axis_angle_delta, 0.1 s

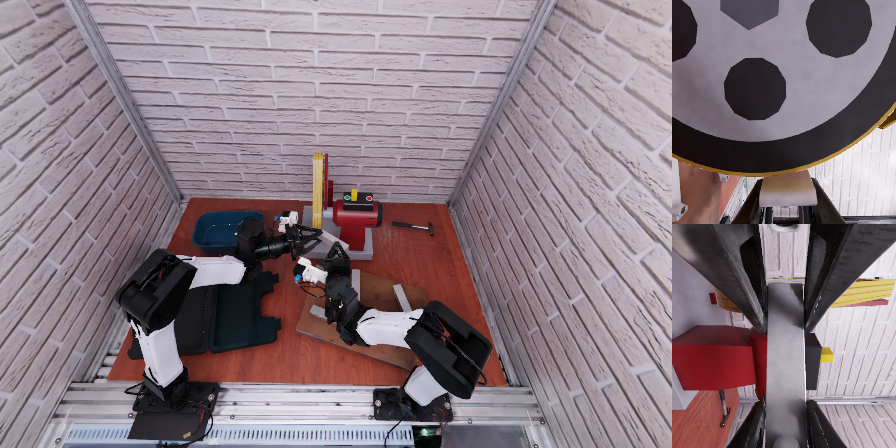R 340 -95 219, 100 1 0, 0 0 100, 27. L 384 -38 219, 32 -95 1, -1 1 100, 27. Camera -132 -80 887, 65 -1 -76, 2 -100 3

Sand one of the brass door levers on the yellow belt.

right position: 1.0 0.0 0.1; rotation: 0.00 -0.68 0.73 0.7; gripper: 0.0
left position: 0.9 -0.1 0.1; gripper: 1.6
